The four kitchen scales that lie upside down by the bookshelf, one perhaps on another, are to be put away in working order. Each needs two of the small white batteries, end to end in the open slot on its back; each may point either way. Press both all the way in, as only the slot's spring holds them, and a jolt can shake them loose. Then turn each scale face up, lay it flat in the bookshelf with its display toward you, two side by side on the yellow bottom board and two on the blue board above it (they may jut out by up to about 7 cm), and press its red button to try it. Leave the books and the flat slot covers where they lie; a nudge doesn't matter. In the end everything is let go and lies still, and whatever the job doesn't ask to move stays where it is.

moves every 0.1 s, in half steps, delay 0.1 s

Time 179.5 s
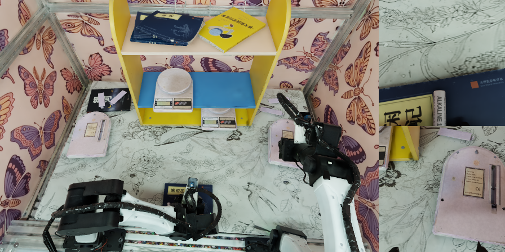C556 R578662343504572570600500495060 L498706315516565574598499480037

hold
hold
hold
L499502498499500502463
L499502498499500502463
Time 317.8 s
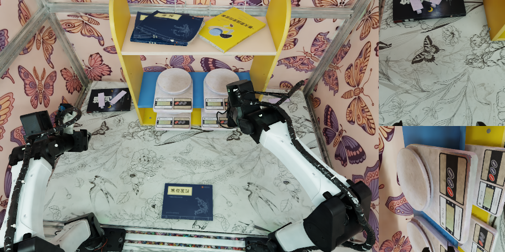C556 R533648375501563578501578437038 L402662354504572569600499495060

R544526458485442448522
R571532441485426432514
R580536430484414421500
R584540422485406417500
R584544421487404416500
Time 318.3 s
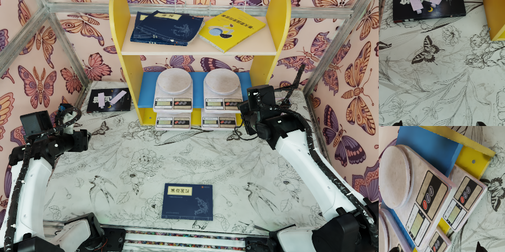C556 R548651366499568573550564441059 L402662354504572569600499495060

R581546419489406416500
R579546420491406417500
R576544423492412421500
R575542425495418422500
R560540433494430435500
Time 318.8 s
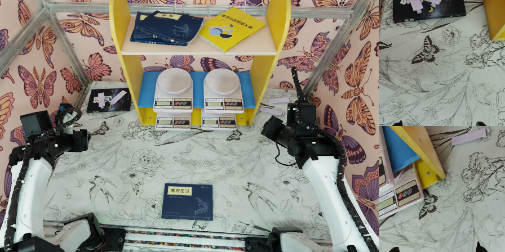C556 R569657351503571570592525471059 L402662354504572569600499495060

R548538441495442445500
R530532458494458464500
R518530468494472479500
R501524483495480491500
R492522488495486497500
